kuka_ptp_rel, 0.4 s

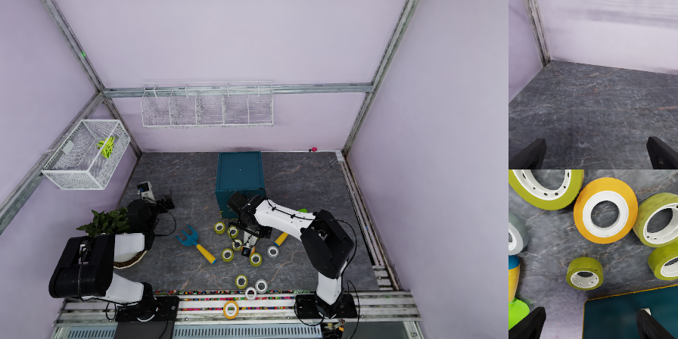R joints 48 104 73 -52 12 -116, 264 -67 68, 23 -5 -97, 31 95 3, 86. L joints 5 87 23 49 -2 -4, 398 338 129, 96 10 -27, 12 -99 7, 92. Camera -115 -65 899, 64 0 -77, -1 -100 -1

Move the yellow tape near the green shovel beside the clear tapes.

R: PTP_REL {A1 0.07, A2 0.28, A3 0.21, A4 -0.16, A5 0.09, A6 0.23}
R: GRIP(84.4)
